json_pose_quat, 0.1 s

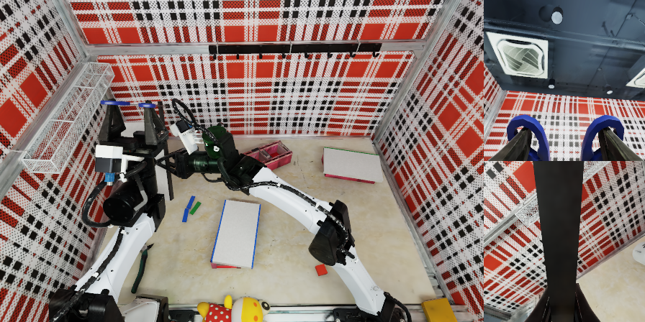R 338 275 346, 15 98 -14, 80 -20 -56, 16. L 278 267 580, 40 -5 91, -13 -99 1, 65. Camera -112 57 890, 63 0 -77, -1 -100 -1
{"right": {"position": [0.338, 0.275, 0.346], "rotation": [0.554, -0.693, -0.301, -0.349], "gripper": 0.016}, "left": {"position": [0.278, 0.267, 0.580], "rotation": [0.065, 0.208, -0.011, 0.976], "gripper": 0.065}}

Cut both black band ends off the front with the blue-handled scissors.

{"right": {"position": [0.345, 0.274, 0.366], "rotation": [0.557, -0.670, -0.301, -0.387], "gripper": 0.000}, "left": {"position": [0.277, 0.267, 0.581], "rotation": [0.066, 0.205, -0.011, 0.977]}}
